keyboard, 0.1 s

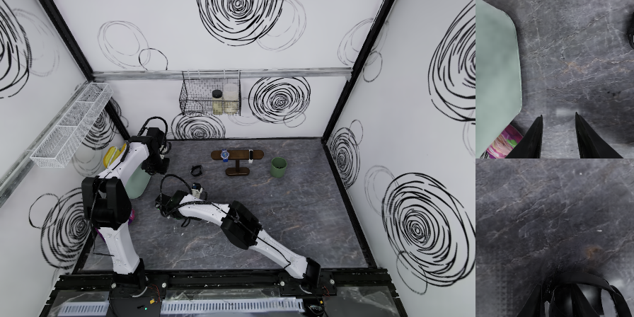R -183 866 429, 18 86 47, 97 -7 -25, 31. L -358 751 559, -14 97 22, 99 16 -5, 35. Camera 882, 0 76 65, 100 0 0

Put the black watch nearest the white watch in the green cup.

R> d1 f1 x2 L> x1
